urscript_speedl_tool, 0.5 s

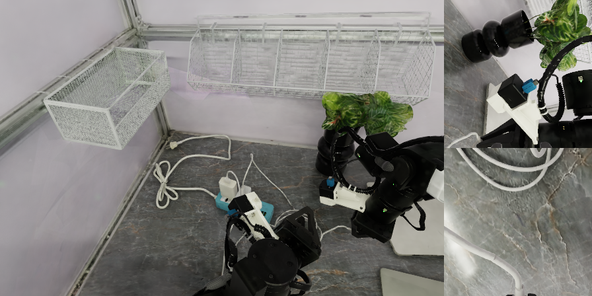R 259 552 297, -16 98 7, 58 4 81, 10. L 115 427 260, 54 17 82, 41 -91 -9, 24. Camera 640, -5 68 73, 100 7 0

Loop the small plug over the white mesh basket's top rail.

speedl(in_tool([0.049, -0.033, -0.056, -0.01, 0.19, 0.46]), a=5) # right
rq_move(255) # right
speedl(in_tool([-0.001, -0.004, 0.001, 0.00, -0.02, 0.00]), a=5) # left
rq_move(189) # left
